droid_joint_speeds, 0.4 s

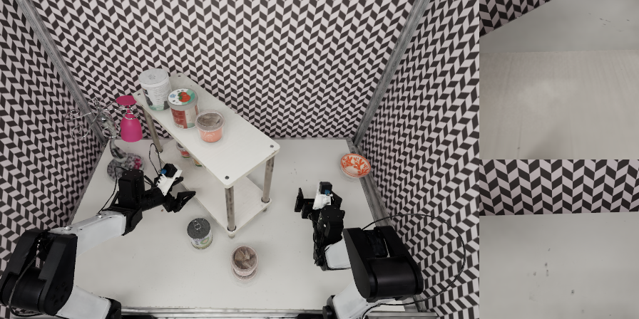R joints 4 91 14 68 5 2, 377 -297 127, 98 -4 -18, -4 -100 0, 90. L joints -10 87 40 21 36 18, 382 132 156, 60 -72 -37, -77 -64 0, 69. Camera -107 -48 883, 64 0 -77, 0 -100 -1

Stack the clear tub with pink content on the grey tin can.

[0.00, 0.00, 0.00, 0.00, 0.00, 0.00, 0.00, 0.21, 0.33, 0.31, -0.07, 0.15, 0.10, 0.24]
